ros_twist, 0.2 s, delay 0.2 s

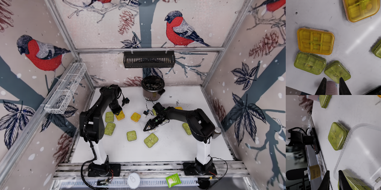R 237 38 75, -38 78 -50, 39 -35 -85, 13. L 354 251 123, -2 0 -100, -81 -59 1, 18. Camera -118 50 887, 65 0 -76, -1 -100 -1

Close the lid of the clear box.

right_twist: {linear: {x: 0.034, y: -0.056, z: 0.051}, angular: {x: -0.07, y: -0.09, z: -0.19}}
right_gripper: {position: 0.042}
left_twist: {linear: {x: 0.000, y: 0.000, z: 0.000}, angular: {x: 0.00, y: 0.00, z: 0.00}}
left_gripper: {position: 0.019}
